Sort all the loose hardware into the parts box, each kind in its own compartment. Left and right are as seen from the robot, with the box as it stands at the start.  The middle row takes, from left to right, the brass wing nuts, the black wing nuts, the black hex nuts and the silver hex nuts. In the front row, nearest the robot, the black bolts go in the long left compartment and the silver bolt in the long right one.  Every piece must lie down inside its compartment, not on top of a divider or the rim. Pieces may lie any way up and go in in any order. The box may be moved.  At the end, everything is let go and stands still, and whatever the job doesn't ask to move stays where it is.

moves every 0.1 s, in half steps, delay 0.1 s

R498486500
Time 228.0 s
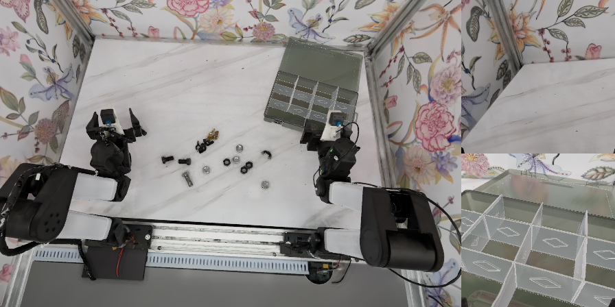C572 R576677335508531595600494493095 L410667337473508596594522525096

R498472500
R476454495496492494500
R456436494494484490500
R413476474471466477500
R382530451444454463500
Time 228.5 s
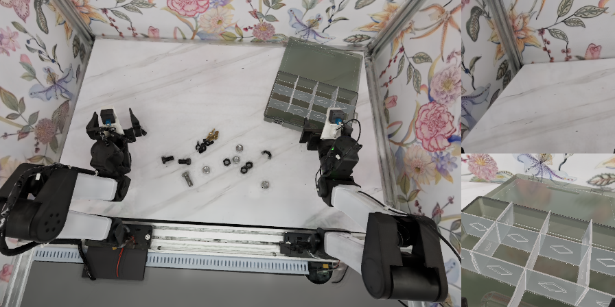C572 R569668334502532595600491501095 L410667337473508596594522525096

R357558438434444455460
R351556433434440451460
R353534435442440451466
R353514439450438452486
R355514439450438452493
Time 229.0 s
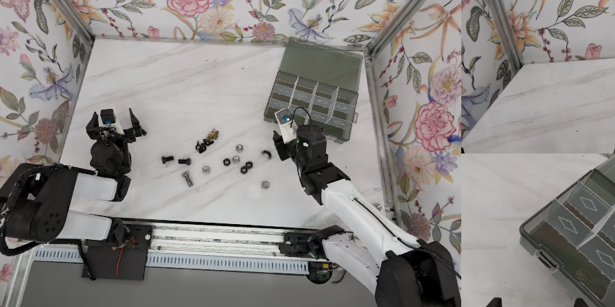C572 R535671325476563574584475548042 L410667337473508596594522525096

R359522436448438452500
R363524430448436450500
R365520428448434450500
R366514426448432450500
R368512424446432452500
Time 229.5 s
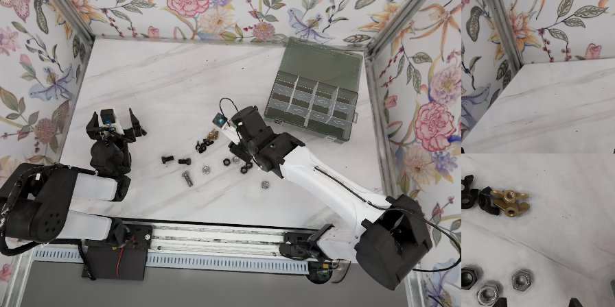C572 R501672317472587541547475585042 L410667337473508596594522525096

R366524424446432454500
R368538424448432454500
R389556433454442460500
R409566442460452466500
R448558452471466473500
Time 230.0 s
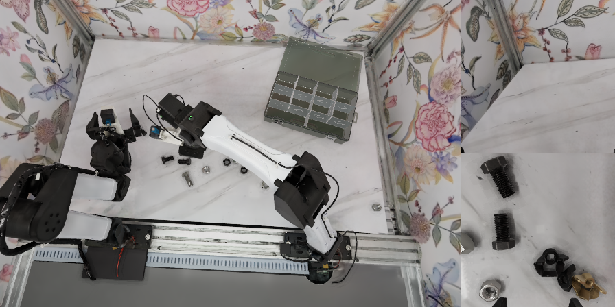C572 R467678311481598510506491599042 L410667337473508596594522525096

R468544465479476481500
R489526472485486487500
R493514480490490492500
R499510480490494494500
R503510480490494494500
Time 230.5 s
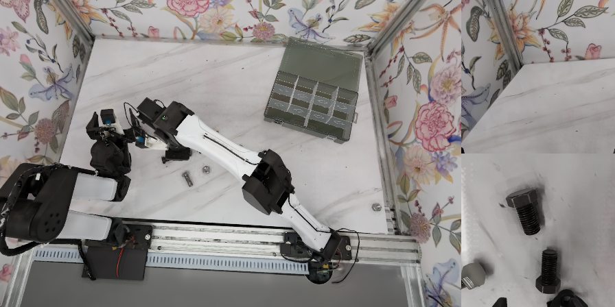C572 R461683310485599504498495600042 L410667337473508596594522525096

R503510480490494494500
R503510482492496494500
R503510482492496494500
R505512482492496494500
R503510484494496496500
